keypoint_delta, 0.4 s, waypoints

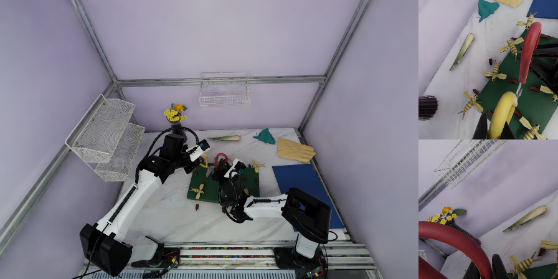R 42 665 445, -4 -3 100, 80 60 5, 10. L -64 615 437, 53 64 55, 49 29 -82, 11. Camera 884, -3 75 66, 100 3 0

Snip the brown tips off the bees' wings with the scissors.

R531493495495483496478473499 L577462475437517532450516511
